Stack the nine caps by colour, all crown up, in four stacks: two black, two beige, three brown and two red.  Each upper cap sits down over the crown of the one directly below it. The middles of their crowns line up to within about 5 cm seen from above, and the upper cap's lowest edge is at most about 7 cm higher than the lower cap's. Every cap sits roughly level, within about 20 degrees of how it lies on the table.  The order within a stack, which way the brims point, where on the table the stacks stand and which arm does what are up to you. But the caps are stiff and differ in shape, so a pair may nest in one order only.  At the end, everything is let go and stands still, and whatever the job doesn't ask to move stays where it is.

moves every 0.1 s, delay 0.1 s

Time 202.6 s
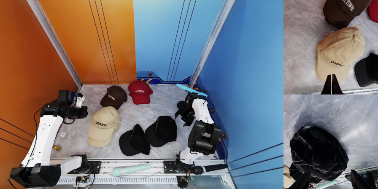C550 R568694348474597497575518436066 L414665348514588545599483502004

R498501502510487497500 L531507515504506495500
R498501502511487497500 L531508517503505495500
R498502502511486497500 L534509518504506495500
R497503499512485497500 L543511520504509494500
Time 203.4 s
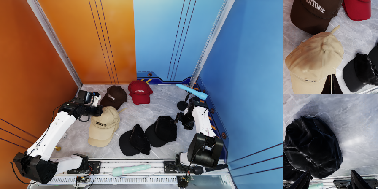C550 R566694342478597507588523458066 L436671356528584546596477484004

R499502503511488498500 L534510516503508495500
R499502503511488498500 L534509516504508494500
R499502504512487498500 L537508516504508493500
R498503501513486498500 L545512517504510493500
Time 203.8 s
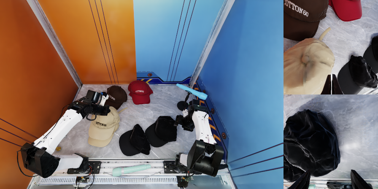C550 R566694340479597512593523472066 L446675360536582544593474474004

R498501504511488499500 L536510515503508494500
R498501505512488499500 L536510515504508494500
R497502505512487499500 L537509516504509493500
R497503501513486499500 L545512517504511493500
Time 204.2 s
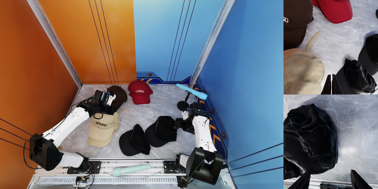C550 R566695337480596518596523484066 L457679364543580542589470466004

R497500504511488499500 L536511514503509494500
R497500505512487499500 L537508514504509493500
R496501505512486499500 L540504516506510492500
R495503502513485500500 L546507518506512492500
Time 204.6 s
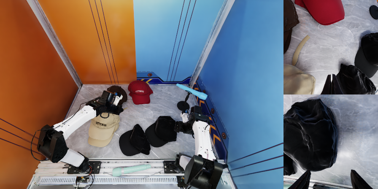C550 R565695334480595524598521499066 L468685368551577538584466457004

R496501504512488500500 L539504515505511493500
R496501505512487500500 L539500517507511493500
R495501505512486500500 L542498518508512492500
R495502503513484499500 L548502520508513491500
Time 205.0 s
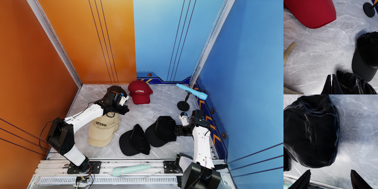C550 R565696331479593529598519511066 L478690372557575534578463450004

R495501504512487500500 L540503515506511493500
R495501504512486500500 L539504514506511493500
R495502504513486500500 L541502515507512492500
R494504502514484499500 L547504518507514491500
